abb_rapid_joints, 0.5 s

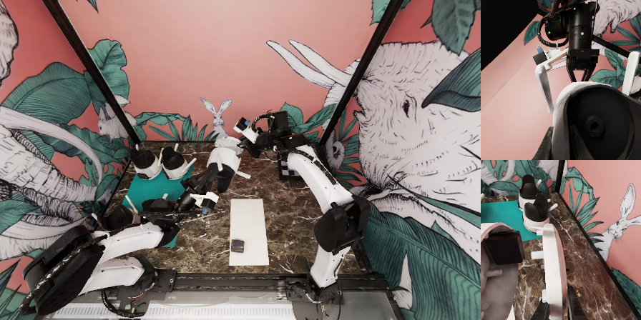R joints 24 108 108 -36 -35 -36, 438 -13 299, 39 78 -49, 92 -34 19, 16. L joints -35 75 20 77 3 64, 293 86 291, 72 -59 37, -1 -54 -84, 17. Camera -56 -34 795, 64 3 -77, 6 -100 1
T_ROB_R: MoveAbsJ [23.6,108.0,107.7,-35.9,-35.1,-36.0], vmax, fine, tool0;
T_ROB_R: g_MoveTo 15.7;
T_ROB_L: MoveAbsJ [-34.9,74.9,19.8,76.7,3.3,64.3], vmax, fine, tool0;
T_ROB_L: g_MoveTo 16.6;

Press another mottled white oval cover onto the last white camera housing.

T_ROB_R: MoveAbsJ [23.5,107.6,107.7,-35.7,-35.9,-36.4], vmax, fine, tool0;
T_ROB_R: g_MoveTo 0.0;
T_ROB_L: g_MoveTo 0.2;
